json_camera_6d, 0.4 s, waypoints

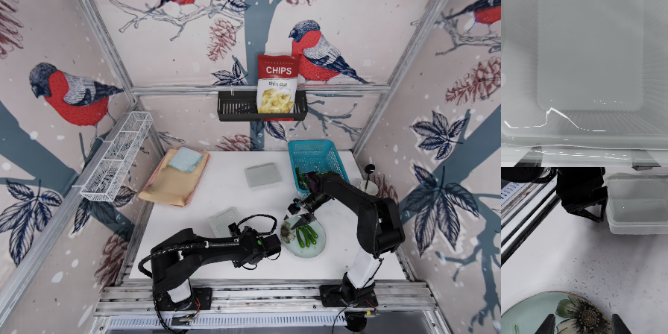R 160 224 816, -66 70 25, -49 -67 56, 39. L -36 343 831, -23 31 92, 85 -39 35, 69. Camera 898, 0 -64 -77
{"right": {"position": [0.160, 0.224, 0.816], "rotation": [-0.564, -0.245, -0.789, -0.493, -0.666, 0.559], "gripper": 0.039}, "left": {"position": [-0.036, 0.343, 0.831], "rotation": [-0.470, -0.866, 0.173, 0.851, -0.393, 0.348], "gripper": 0.069}}

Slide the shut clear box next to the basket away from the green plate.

{"right": {"position": [0.160, 0.224, 0.816], "rotation": [-0.563, -0.244, -0.790, -0.494, -0.667, 0.558], "gripper": 0.040}, "left": {"position": [-0.073, 0.309, 0.869], "rotation": [-0.375, -0.904, 0.206, 0.911, -0.317, 0.264], "gripper": 0.070}}
